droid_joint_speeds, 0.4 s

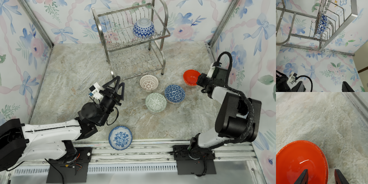R joints -19 90 41 7 -10 10, 393 -412 80, 75 -9 -66, -31 -92 -24, 38. L joints -59 69 23 59 -32 -96, 257 48 269, 88 -44 15, -3 27 96, 53. Camera -105 -19 836, 48 -2 -88, -2 -100 1

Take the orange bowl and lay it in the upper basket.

[0.00, 0.13, -0.01, 0.12, 0.00, 0.00, 0.59, 0.00, 0.00, 0.00, 0.00, 0.00, 0.00, 0.42]
